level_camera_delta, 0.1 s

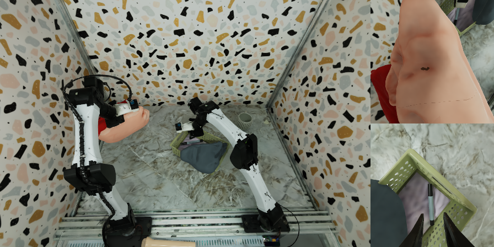R 32 765 549, -35 94 5, -17 -11 98, 36. L -272 566 491, 24 88 42, 37 31 -87, 4. Camera 875, 0 77 64, 100 0 0

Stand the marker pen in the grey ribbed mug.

R482549501497502497501 L500500500500500500496
